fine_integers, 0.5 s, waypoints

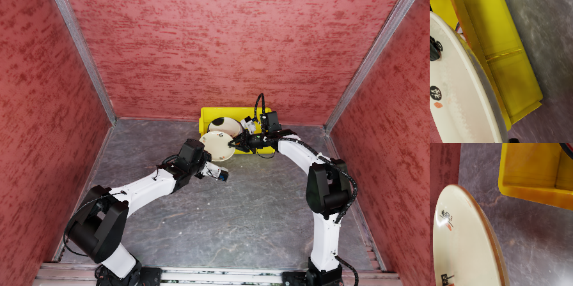R 468 -31 162, 19 84 -51, 16 -54 -83, 7. L 394 61 163, 70 -41 -58, -50 29 -81, 6. Camera -114 56 883, 63 -2 -78, 2 -100 4
46782,-3111,16168,-21197,-616,-3008,726,39443,6075,16251,-12176,21289,-10956,582

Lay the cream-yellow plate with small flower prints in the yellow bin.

47190,-3503,16768,-21161,-816,-3690,0,39556,6103,16512,-12157,21136,-11094,0
